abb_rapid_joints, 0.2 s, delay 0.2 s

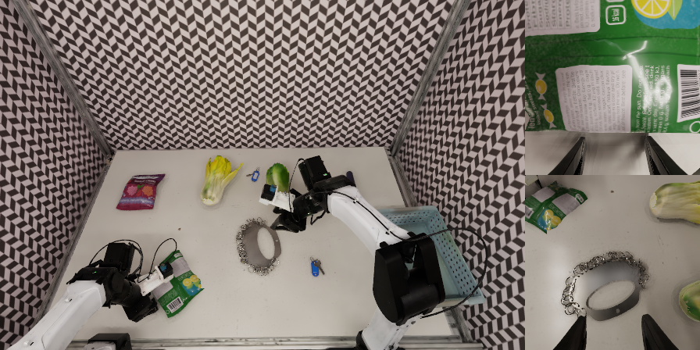R joints 19 97 76 -46 -36 -53, 334 -84 148, 11 65 -75, 98 -17 -1, 48. L joints -1 59 25 -49 10 49, 152 275 15, 12 -18 -98, -77 -64 2, 56. Camera -109 -48 883, 64 0 -77, -1 -100 -1
T_ROB_R: MoveAbsJ [19.2,97.1,76.4,-45.6,-35.8,-53.0], vmax, fine, tool0;
T_ROB_R: g_MoveTo 47.9;
T_ROB_L: MoveAbsJ [-0.6,58.6,25.4,-48.8,10.3,49.3], vmax, fine, tool0;
T_ROB_L: g_MoveTo 55.7;

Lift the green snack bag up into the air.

T_ROB_R: g_MoveTo 48.4;
T_ROB_L: MoveAbsJ [-2.8,68.4,30.9,-44.4,12.0,56.3], vmax, fine, tool0;
T_ROB_L: g_MoveTo 56.0;
